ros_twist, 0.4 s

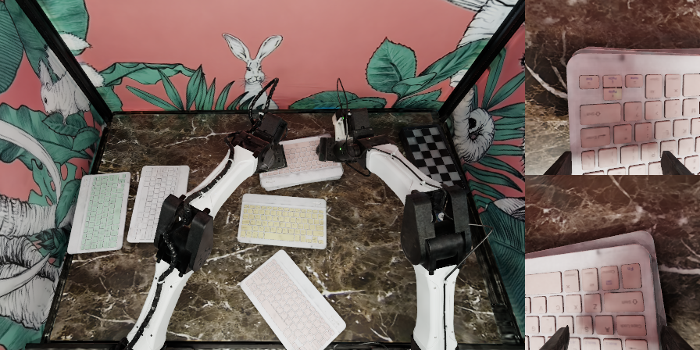R 560 -155 50, 50 27 -83, 8 -96 -27, 66. L 519 30 53, 40 -12 -91, 15 -97 19, 66. Camera 38 31 865, 48 2 -88, 0 -100 -2

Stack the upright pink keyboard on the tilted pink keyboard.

right_twist: {linear: {x: 0.003, y: 0.000, z: -0.002}, angular: {x: -0.01, y: 0.00, z: -0.01}}
right_gripper: {position: 0.066}
left_twist: {linear: {x: 0.002, y: 0.009, z: -0.004}, angular: {x: 0.02, y: 0.00, z: 0.02}}
left_gripper: {position: 0.066}
